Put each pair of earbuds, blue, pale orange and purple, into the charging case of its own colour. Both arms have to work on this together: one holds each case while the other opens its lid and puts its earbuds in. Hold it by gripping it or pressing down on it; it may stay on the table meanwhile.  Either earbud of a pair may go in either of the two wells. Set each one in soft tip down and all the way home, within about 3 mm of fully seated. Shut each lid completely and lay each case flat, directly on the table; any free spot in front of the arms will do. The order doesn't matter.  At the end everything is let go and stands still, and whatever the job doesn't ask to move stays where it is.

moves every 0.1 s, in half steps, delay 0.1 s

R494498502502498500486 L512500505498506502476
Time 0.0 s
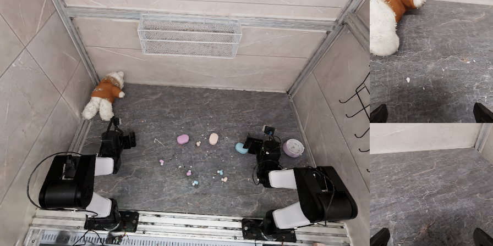C556 R593696367518536592598501481094 L431704373494551586600498508093

R488494507502496500486 L523500513496512502476
R475488513506490500493 L553500525492526504487
R463482520510486499500 L580498538488540507500
R440472529516480501500 L613496542483556511500
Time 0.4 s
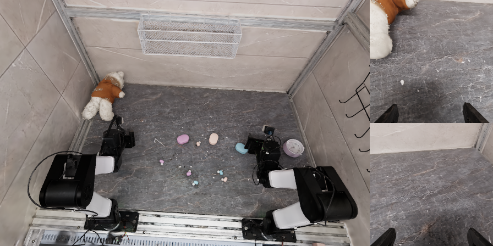C556 R592696367517536592598501482081 L435703375499552585600499502070

R426462536520474501500 L630500535479566513500
R412448541526470503500 L641502520477570513500
R404440541528468502500 L647508506475572513500
R398440536530468502500 L648508490475574513500
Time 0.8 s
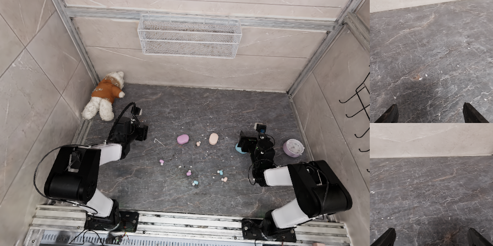C556 R581694371504530595600502495081 L455699383522557579596504471070

R396440532530466502500 L647504480475576513500
R399442524530468502500 L644498466477576511500
R403442519530468504500 L642496456478576509500
R411444513528472504500 L637494442478574507500
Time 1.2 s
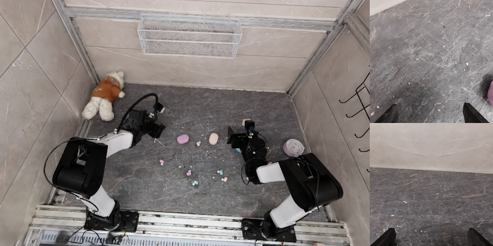C556 R565688374487520597599503512081 L478696383545564562578506438070

R418448509526474505500 L631494435480572507500
R432454506522480505500 L610502434482564505500
R442460503520482503500 L591514437484556503500
R456468502516486503500 L551534451486536503500
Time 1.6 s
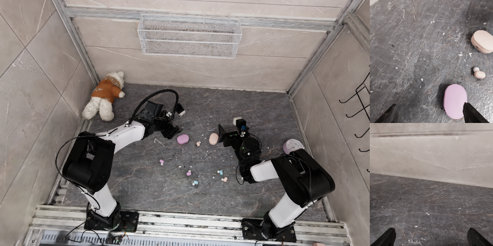C556 R554683375475510596597503525081 L498693377561568541553504415070

R466474502512490501500 L526544466488522503500
R478480503510494501500 L511532479492512500500
R484484505508496502500 L507522486494508500500
R490486505506496502500 L505514486494506500500
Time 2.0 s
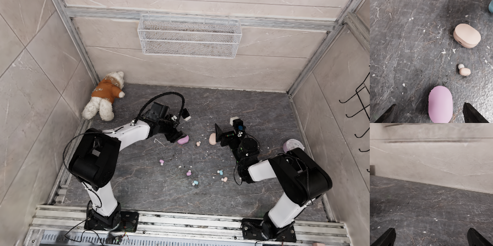C556 R550681375470506595596503529081 L502697373564570532544501410070

R490488505506498502500 L505512488494506500500
R490488505506498502500 L505512488494506498500
R492488506 L505512488494506498500
R494490504 L505512488494504500500
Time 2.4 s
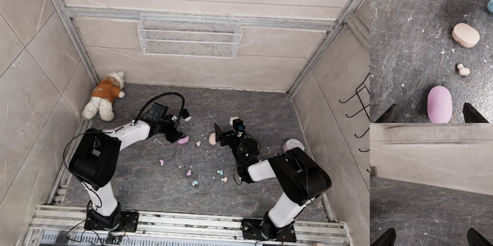C556 R549680375470505595595503530081 L503697373564570531543501410070

R496492502 L503510490
R496498500 L502506494
L500504496
hold
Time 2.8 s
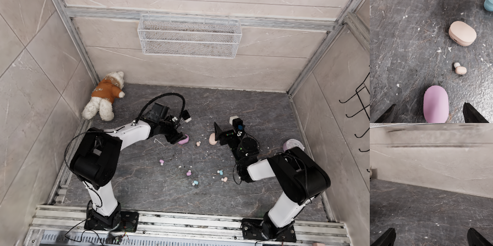C556 R548679375469503595595503531081 L503698372565571529541499409070

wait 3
L502510498
L502522496500502500500
L504542492502504500500
L506554492
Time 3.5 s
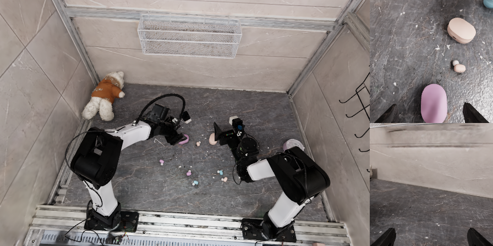C556 R548679375469503595595503531081 L503701370564572527541498409070

L506552498504504498500
L508540506508502496500
L509520514510502495500
L507510514510500495500
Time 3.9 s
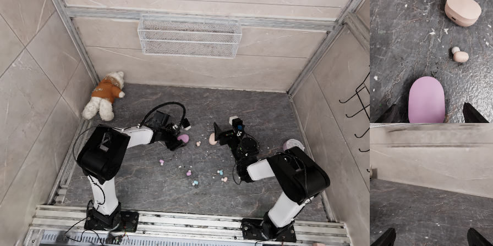C556 R548679375469503595595503531081 L503711368564573524539496408070

L507498514510500495500
L507496510508500496500
L504496508506500496500
L504496506
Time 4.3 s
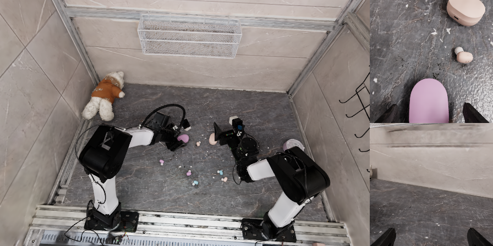C556 R548679375469503595595503531081 L503712369564572526539498408070

L502496504
L502498504
L502496504
L502496504
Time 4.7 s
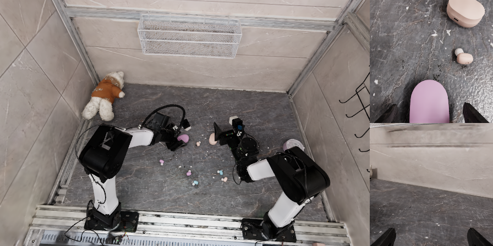C556 R548679375469503595595503531081 L504712369565571527539499408070

hold
hold
hold
L498502500498500500465
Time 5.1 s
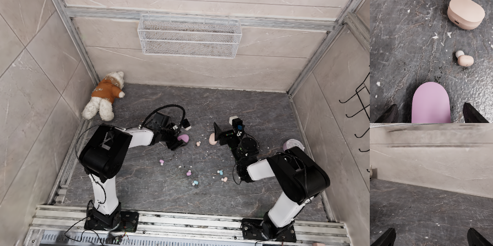C556 R548679375469503595595503531081 L504711370566570527539500408070

L498502500500500500465
L500502500500500502481
L498502500
hold
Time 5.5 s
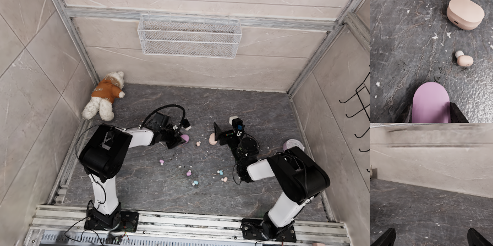C556 R548679375469503595595503531081 L504711370566570527539499408040

hold
L498500500500500502506
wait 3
L498488500
L498476502
R496498500 L500446504494494498500
R492498498500498500500 L502418508492488496500
R468492494500488500500 L509382520481474489500
R445486489500480500500 L516356529475460483500
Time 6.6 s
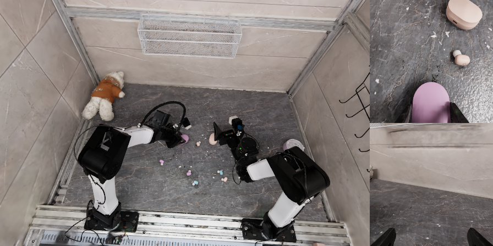C556 R547679375469503595595503531081 L504708369564573525541495409040

R407490479498466500500 L516356527469454480500
R378494469498456500500 L509374516465452480500
R365520457496452500500 L502408502467460484500
R365546451494450498500 L498430498471466488500
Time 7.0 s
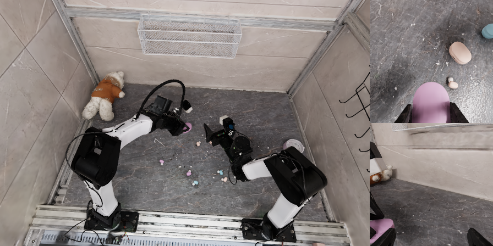C556 R533677373454502589589503546081 L507689374565571528556480420040

R386560470492460496500 L498448496483478491500
R403546491496470500500 L500454500492486494500
R433512514502482504500 L502456504502492494500
R455496521502490504500 L504454508506494494500
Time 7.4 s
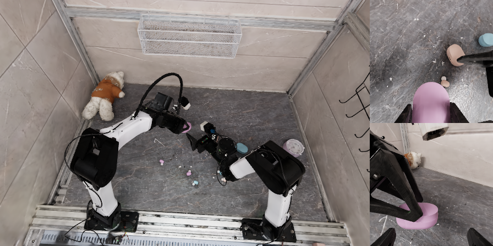C556 R514687369437508577577503563081 L506687373563573526564469429040

R479490511502496504500 L504456508508496494500
R490496505 L504456508510496493500
R496506498 L504458508510498493500
R498508496 L502468508508498496500
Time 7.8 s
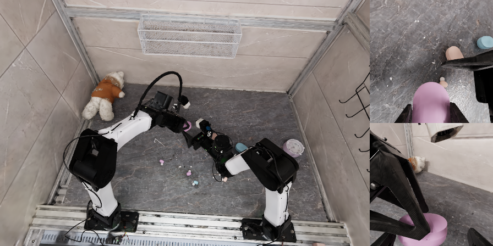C556 R510685371435505576576503565081 L506686373563573526565469431040

R498506496 L502482508
R498506496 L500498504
R498504498 L500504502
R498504498
